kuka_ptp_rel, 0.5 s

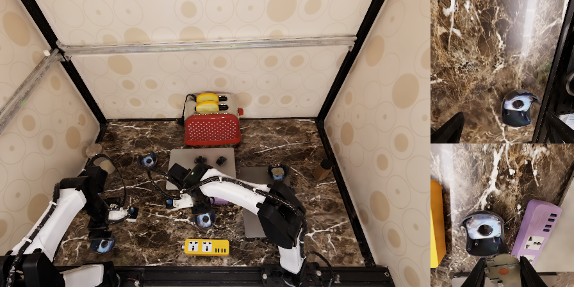R joints 56 107 87 -65 4 -42, 225 -8 102, 11 4 -99, 99 11 11, 38. L joints -1 73 53 -75 3 92, 170 302 105, -10 -5 -99, -99 1 10, 92. Camera -110 -72 903, 61 0 -79, -4 -100 -3

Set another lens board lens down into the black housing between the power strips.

R: PTP_REL {A1 -0.08, A2 -0.23, A3 -0.10, A4 0.46, A5 -0.02, A6 -0.06}
R: GRIP(27.1)
L: PTP_REL {A1 1.61, A2 -4.35, A3 -5.25, A4 1.25, A5 -5.50, A6 9.54}
L: GRIP(92.8)
